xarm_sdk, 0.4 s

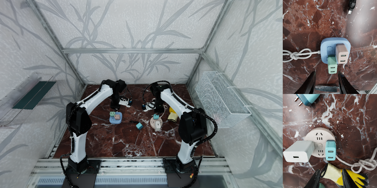R 326 -178 133, -1 0 -100, 100 6 -1, 38. L 362 125 133, -1 8 -100, -100 2 2, 39. Camera -48 -58 797, 64 0 -77, 0 -100 0
right.set_servo_cartesian([325.7, -178.0, 133.0, -179.6, 0.0, 93.7])
right.set_gripper_position(345)
left.set_servo_cartesian([361.9, 125.4, 133.4, 179.1, 4.7, -91.2])
left.set_gripper_position(352)

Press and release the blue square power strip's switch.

right.set_servo_cartesian([325.7, -178.0, 133.0, -179.6, 0.0, 93.6])
right.set_gripper_position(352)
left.set_servo_cartesian([363.1, 124.6, 131.2, 178.8, 4.8, -91.3])
left.set_gripper_position(359)
